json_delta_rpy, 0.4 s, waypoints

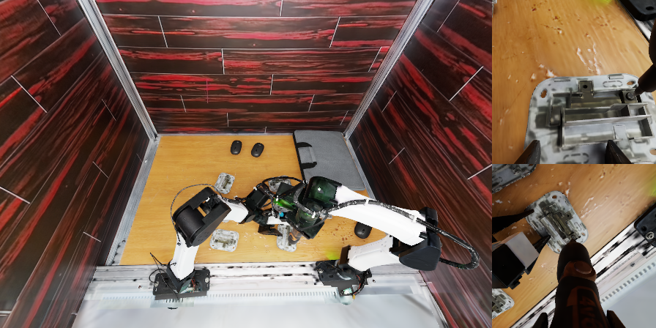R 106 -116 189, -2 -3 -100, -74 -67 3, 43. L 167 -89 17, -28 -76 -58, -94 33 2, 45. Camera -109 90 862, 60 -5 -80, -7 -100 1

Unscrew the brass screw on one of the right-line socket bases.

{"right": {"position": {"x": 0.0, "y": -0.4, "z": -1.2}, "rotation": {"roll": -0.1, "pitch": 0.0, "yaw": 0.4}, "grip": 0.00}, "left": {"position": {"x": -4.8, "y": 16.4, "z": -24.0}, "rotation": {"roll": 6.3, "pitch": 1.7, "yaw": 1.8}, "grip": 0.50}}
